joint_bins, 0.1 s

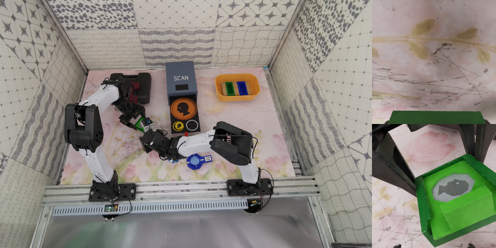R joints 72 113 66 12 25 28, 235 160 91, 63 56 -54, 56 -81 -17, 49. L joints -9 107 80 -67 20 -61, 314 200 83, -13 -34 -93, 81 -58 10, 70. Camera -187 -10 941, 49 -2 -87, -4 -100 0

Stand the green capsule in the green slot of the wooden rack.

127 122 128 121 130 138 159 127 131 133 125 137 123 169
